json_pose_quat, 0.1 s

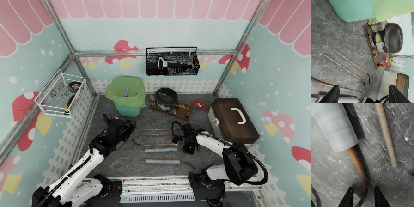R 186 -226 17, 1 6 -100, 91 -42 -1, 27. L 288 128 207, 70 -40 -58, 34 -53 78, 68. Camera -108 29 908, 63 -6 -77, -8 -100 2
{"right": {"position": [0.186, -0.226, 0.017], "rotation": [0.020, -0.842, -0.539, -0.021], "gripper": 0.027}, "left": {"position": [0.288, 0.128, 0.207], "rotation": [0.357, 0.827, 0.329, 0.284], "gripper": 0.068}}

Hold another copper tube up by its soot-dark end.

{"right": {"position": [0.190, -0.222, 0.017], "rotation": [0.021, -0.837, -0.546, -0.033], "gripper": 0.028}, "left": {"position": [0.256, 0.114, 0.182], "rotation": [0.427, 0.754, 0.438, 0.239], "gripper": 0.075}}
